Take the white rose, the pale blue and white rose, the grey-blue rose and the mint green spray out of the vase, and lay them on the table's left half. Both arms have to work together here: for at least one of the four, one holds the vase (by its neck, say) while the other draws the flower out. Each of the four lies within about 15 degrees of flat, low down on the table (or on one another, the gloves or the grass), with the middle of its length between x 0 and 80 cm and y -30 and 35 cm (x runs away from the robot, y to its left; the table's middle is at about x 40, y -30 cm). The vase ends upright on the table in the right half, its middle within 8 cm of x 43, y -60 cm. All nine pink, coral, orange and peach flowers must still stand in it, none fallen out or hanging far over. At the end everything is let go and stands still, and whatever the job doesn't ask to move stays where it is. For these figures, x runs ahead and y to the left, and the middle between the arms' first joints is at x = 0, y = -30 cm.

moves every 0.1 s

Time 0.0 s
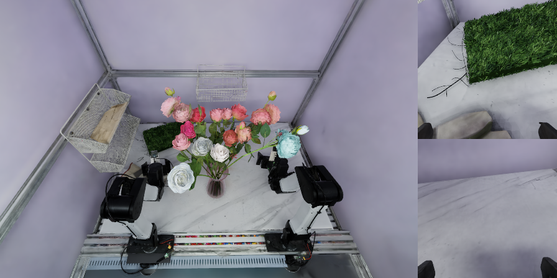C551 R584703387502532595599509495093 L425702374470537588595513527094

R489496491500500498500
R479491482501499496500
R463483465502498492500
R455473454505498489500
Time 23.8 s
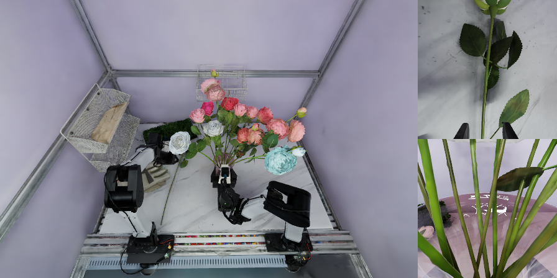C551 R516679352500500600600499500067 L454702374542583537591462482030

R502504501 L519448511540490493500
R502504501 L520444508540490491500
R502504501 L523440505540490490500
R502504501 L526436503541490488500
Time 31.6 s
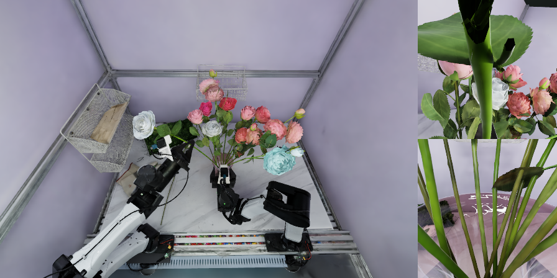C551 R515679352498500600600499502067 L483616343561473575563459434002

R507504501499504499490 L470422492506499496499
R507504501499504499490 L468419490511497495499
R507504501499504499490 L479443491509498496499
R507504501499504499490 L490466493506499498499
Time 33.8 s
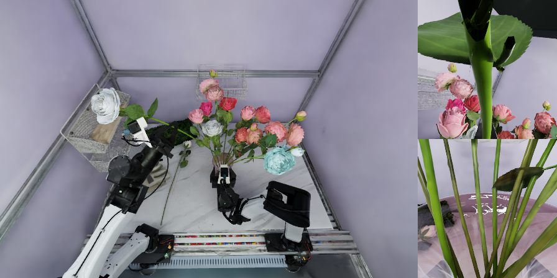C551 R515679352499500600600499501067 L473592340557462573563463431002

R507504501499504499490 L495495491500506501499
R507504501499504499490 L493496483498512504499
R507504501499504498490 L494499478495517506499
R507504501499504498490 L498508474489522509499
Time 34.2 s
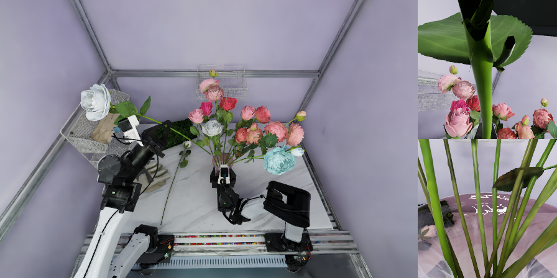C551 R515679352499500600600499501067 L468589338561463570561466429002

R507504501499504498490 L503516472484526511499
R507504501499504498490 L505527476477528511499
R507504501499504498490 L505536481470529511499
R507504501499504498490 L504546497464528508499
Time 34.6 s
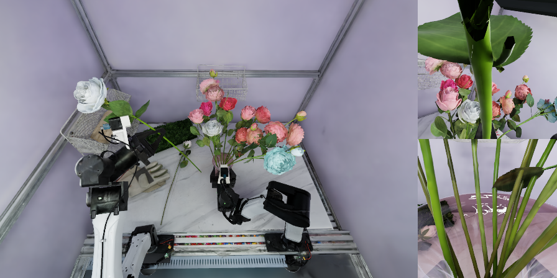C551 R515679352499500600600499501067 L465592331577481561552464423002

R507504501499504498490 L501550508461526504499
R507504501499504498490 L503557524461522501499
R507504501499504498490 L504561535464517500499
R507504501499504498490 L512568540467513503499
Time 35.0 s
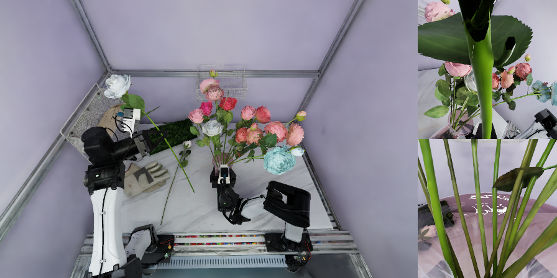C551 R515679352499500600600499501067 L464606342587502548540439431002

R507504501499504498490 L518574539471511507499
R507504501499504498490 L524580534472510512499
R507504501499504498490 L525581526475509516499
R507504501499504498490 L525583520476510519499
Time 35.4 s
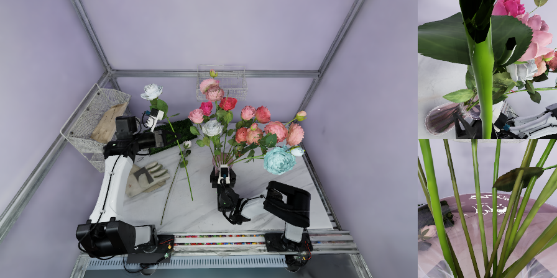C551 R515679352499500600600499501067 L472628356591523534539426446002

R507504501499504498490 L524587516475511521499
R507504501499504498490 L520588516474510523499
R507504501499504498490 L516588516474510524499
R507504501499504498490 L507584522475505524499
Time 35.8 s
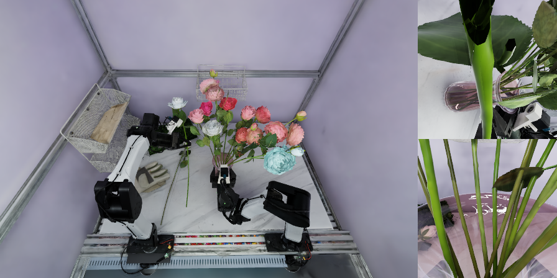C551 R515679352499500600600499501067 L479654366586548516550424459002

R507504501499504498490 L501580527476501524499
R507504501499504498490 L496580524477497526499
R507504501499504498490 L495581519477495528499
R507504501499504498490 L494579504477495531499
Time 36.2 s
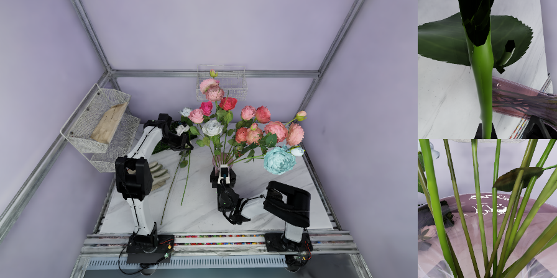C551 R515679352499500600600499501067 L479678377571570507569432473002

R507504501499504498490 L493576493478495532499
R507504501499504498490 L491568479480496534499
R507504501499504498490 L488562470482497536499
R507504501499504498490 L485557465484498536499
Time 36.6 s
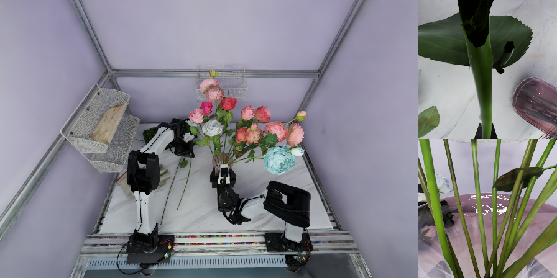C551 R515679352499500600600499501067 L478696375547588499587454481002

R507504501499504498490 L481557461484498536499
R507504501499504498490 L479554463485498531499
R507504501499504498490 L479550467487498527499
R507505501499504498490 L482542474490498521499
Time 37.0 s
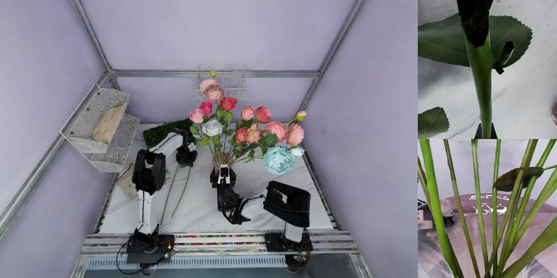C551 R515679352499500600600499501067 L475709368522597492596477483002

R507504501499504498490 L485537479492499515499
R507504501499504498490 L489527482493499510499
R507504501499504498490 L492519483493499507499
R507504501499504498490 L494513483493499506529
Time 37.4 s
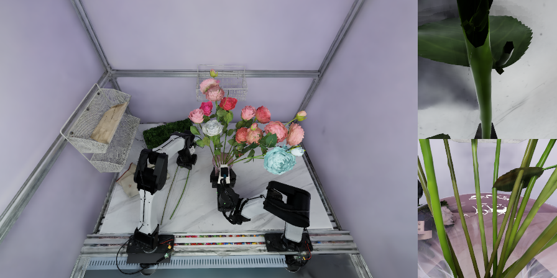C551 R515679352499500600600499501067 L474714368516598492597483483006

R507504501499504498490 L495510482492499505529
R507504501499504498490 L495510481491499505519
R507504501499504498490 L495510480491499505500
R507504501499504498490 L496510481491499505500
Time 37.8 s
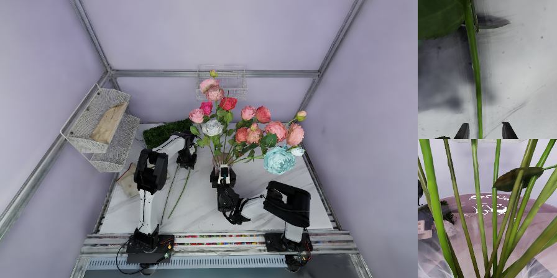C551 R515679352499500600600500501067 L473714368515599493597484483029

R507504501499504498490 L496510481491499504500
R507504501499504498490 L496510481491499504500
R507504501499504498490 L496509483492499504500
R507504501499504498490 L496507485494499503500
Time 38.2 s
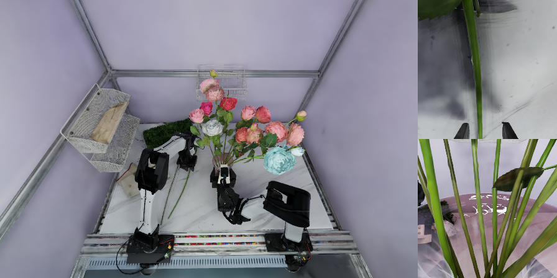C551 R515679352499500600600500501067 L473716366513598489598485484029

R507504501499504498490 L497504490496499502500
R506504501499504498490 L498502494
R506504500499504498490
R507504500499504498490
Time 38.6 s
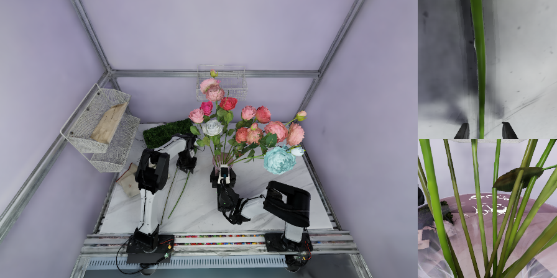C551 R515679352499500600600500501067 L472717364512598486598486486029

R507504501499503498490
R506504501499503498490
R506504500499503498490
R506504500499503498490 L500499502
R506504500499503498490 L500499502
R506504500499503498490 L501498502
R506504500499503498490 L501498502
R506504500499503498490 L500499502
R506504500499503498490 L499485504502500499500
R506504500499503498490 L498471506504500499500
R506504500499503498490 L498453508513499498500
R506504500499503498490 L498438510523498496500
R506504500499503498490 L498436507531497494500
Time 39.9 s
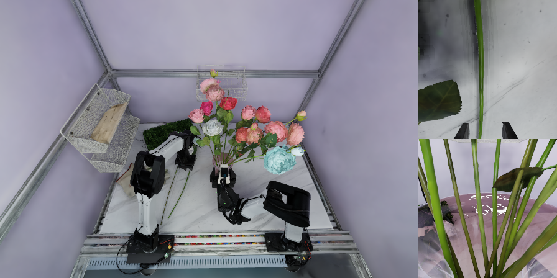C551 R515679352499500600600500501067 L472706364513599496598486485029

R506504500499503498490 L499444506535495493500
R506504500499503498490 L503456505535495493500
R506504500499503498490 L508460508537495493500
R506504500499503498490 L513456509539494493500
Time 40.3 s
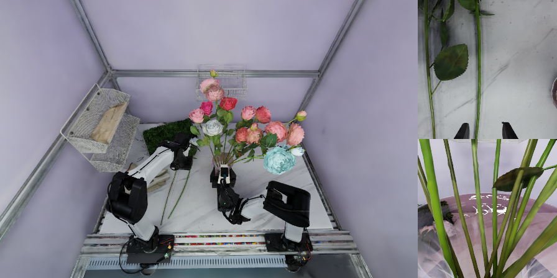C551 R515679352499500600600500501067 L471694359518595526598486483029

R506504500499503498490 L515448509541494494500
R506504500499503498490 L520440507542493493500
R506504500499503498490 L521435505542491493500
R506504500499503498490 L521434502542491492500
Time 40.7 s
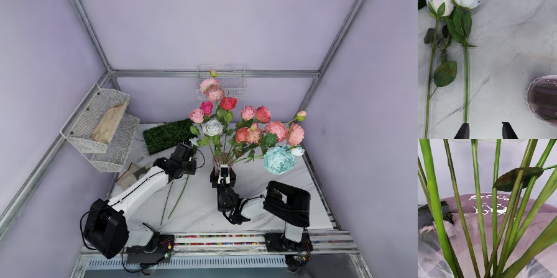C551 R515679352499500600600500501067 L478681355521579558597489480029

R506504500499503498490 L518433500542490492500
R506504500499503498490 L514432497541490490500
R506504500499503498490 L512430495541490489500
R506504500499503498490 L512426491541490487500
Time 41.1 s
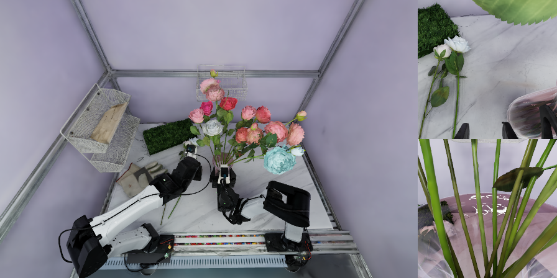C551 R515679352499500600600500501067 L485668350523557579597492477029

R506504500499503498490 L513423487541490485500
R506504500499503498490 L519421484538491483500
R506504500499503498490 L523420483535493482500
R506504500499503498490 L523428491528493483500
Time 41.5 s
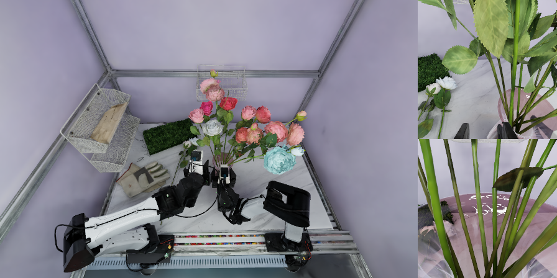C551 R515679352499500600600500501067 L494651343528524593596490474029

R506504500499503498490 L520440499521494485500
R506504500499503498490 L513456511514494488500
R506504500499503498490 L508460517511496489500
R506504500499503498490 L502464514509497489500
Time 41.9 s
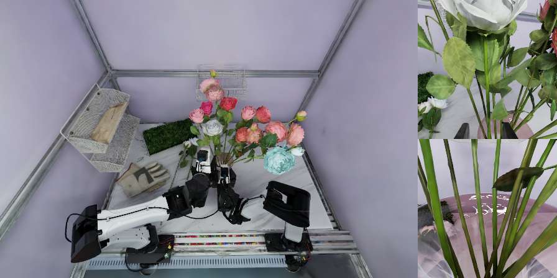C551 R515679352499500600600500501067 L502642344526508596596487475029

R506504500499503498490 L499470509507498491500
R506504500499503498490 L500475503506500492500
R506504500499503498490 L500477502505500493500
R506504500499503498490 L500479502504500494500
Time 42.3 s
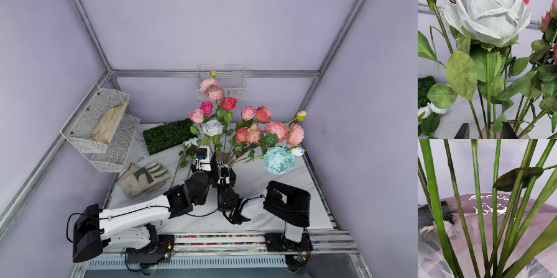C551 R515679352499500600600500501067 L501640345525506597596485476029

R506504500499503498490 L500480502504500494500
R506504500499503498490 L500483501503500495500
R506504500499503498490 L500489501502500497500
R506504500499503498490 L500495500
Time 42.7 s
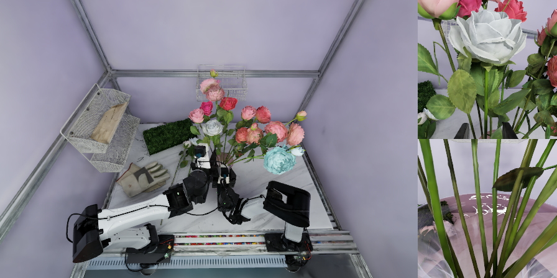C551 R515679352499500600600500501067 L501635345525502597595481476029

R506504500499503498490
R506504500499503498490
R506504500499503498490
R506504500499503498490
R506504500499503498490 L506499511501502499500
R506504500499503498490 L512497522501505499500
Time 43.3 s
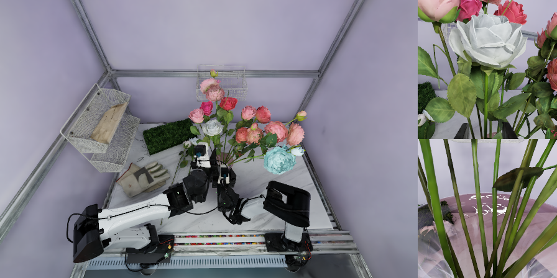C551 R515679352499500600600500501067 L501634346525501597595481476029

R506504500499503498490 L514498533501504499500
R506504500499503498490 L515499536501504500500
R506504500499503498490 L512500533500502500500
R506504500499503498490 L508501531500501501500
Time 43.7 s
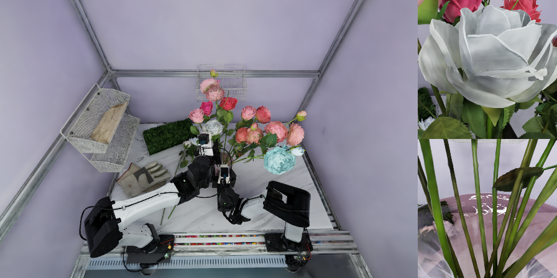C551 R515679352499500600600500501067 L504635359524502597596482477029

R506504500499503498490 L505500518
R506504500499503498490 L504500508
R506504500499503498490 L503499497501502499471
R506504500499503498490 L502499492501502499471
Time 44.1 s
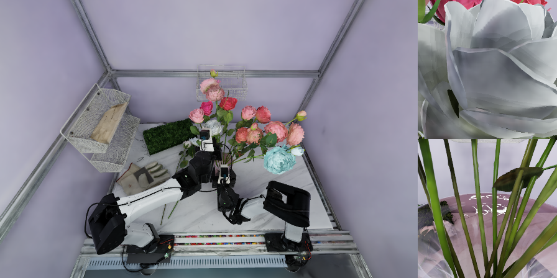C551 R515679352499500600600500501067 L505635363524502597595482476007

R506504500499503498490 L501499493500501499489
R506504500499503498490 L498501495
R506504500499503498490 L498501495
R506504500499503498490 L498501495
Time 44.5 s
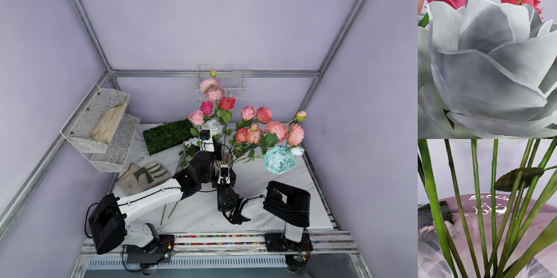C551 R515679352499500600600500501067 L505635363525501597595482476001

R506504500499503498490 L498501495
R506504500499503498490 L498502496
R506504500499503498490 L498503497
R506504500499503498490 L499504498
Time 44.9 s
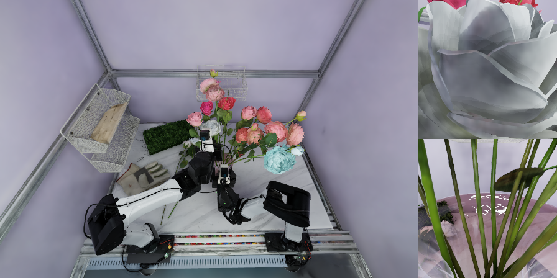C551 R515679352499500600600500501067 L505634362525501597595481476001

R506504500499503498490 L499504499
R506504500499503498490 L499504499
R506504500499503498490 L499504500
R506504500499503498490 L500504500
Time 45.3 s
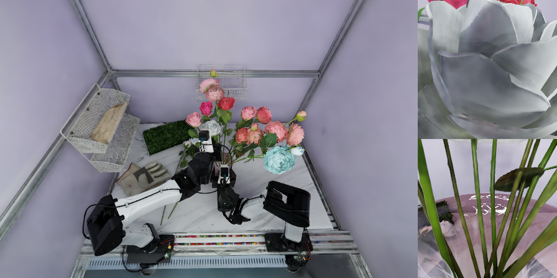C551 R515679352499500600600500501067 L504634362525501597595481476001

R506504500499503498490 L500504501
R506504500499503498490 L500504501
R506504500499503498490 L500504501
R506504500499503498490 L500504501
R506504500499503498490 L502500502497501508500
R506504500499503498490 L503497504495502514500
R506504500499503498490 L504481505495502516500
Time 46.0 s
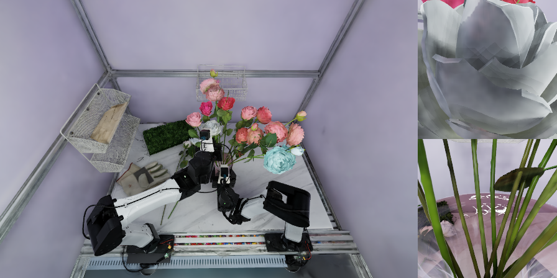C551 R515679352499500600600500501067 L505634362526503597595482475001

R506504500499503498490 L503467506497502517500
R506504500499503498490 L503454505500501516500
R506504500499503498490 L504449506501501515500
R506504500499503498490 L502445505503501513500
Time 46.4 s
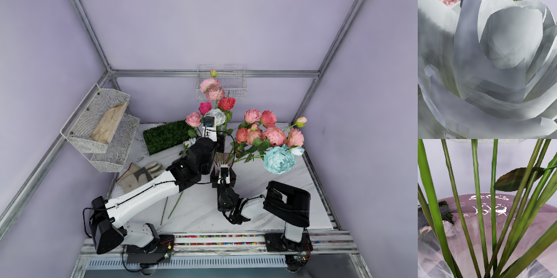C551 R515679352499500600600500501067 L507618362528507596596491473001

R506504500499503498490 L501442503504501511500
R506504500499503498490 L495439501504501509500
R506504500499503498490 L492437500504501507500
R506504500499503498490 L488438500504500506500
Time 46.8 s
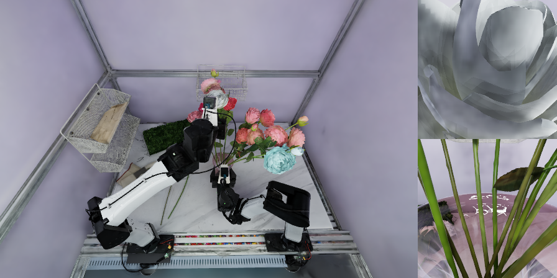C551 R515679352499500600600500501067 L506596361529503596596494471001

R506504500499503498490 L486440501504500505500
R506504500499503498490 L485436503507499500500
R506504500499503498490 L485431503510499495500
R506504500499503498490 L493452503508500495500
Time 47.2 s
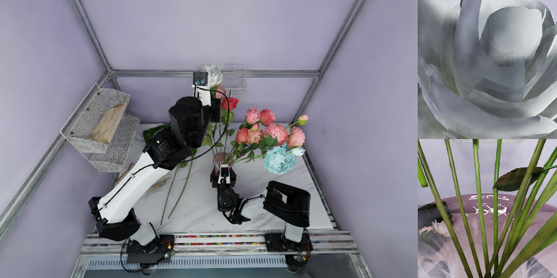C551 R515679352500499600600500500067 L500578361527497596596495473001

R505504500498502498490 L499473503505501496500
R504505500498502497490 L504491503502502498500
R504505500498502497490 L506496504
R504505500499502497490 L505494504502502498500
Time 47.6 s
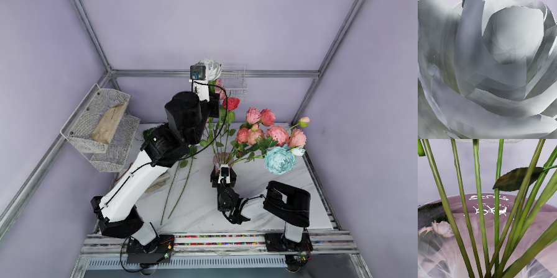C551 R515679352500500600600500500067 L499573361526495596596494474000

R505505500499502497490 L504491503503502498500
R505504500499502497490 L503491502503501497500
R504504500499502497490 L502491501503501497500
R504505500499502497490 L500492500503501497500
